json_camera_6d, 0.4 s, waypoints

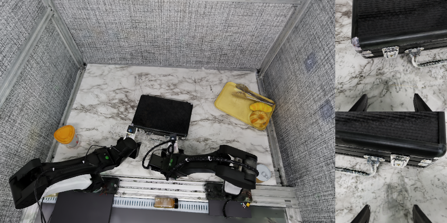R 25 191 970, 4 -24 97, 100 3 -3, 53. L -165 151 982, 25 -25 93, 94 30 -17, 54. Camera 992, 0 -49 -87
{"right": {"position": [0.025, 0.191, 0.970], "rotation": [0.023, -0.970, -0.242, 0.999, 0.032, -0.034], "gripper": 0.053}, "left": {"position": [-0.165, 0.151, 0.982], "rotation": [0.242, -0.919, -0.312, 0.937, 0.305, -0.170], "gripper": 0.054}}

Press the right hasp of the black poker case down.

{"right": {"position": [0.032, 0.190, 0.959], "rotation": [0.035, -0.957, -0.287, 0.997, 0.053, -0.054], "gripper": 0.054}, "left": {"position": [-0.165, 0.151, 0.982], "rotation": [0.242, -0.919, -0.312, 0.937, 0.305, -0.170], "gripper": 0.054}}
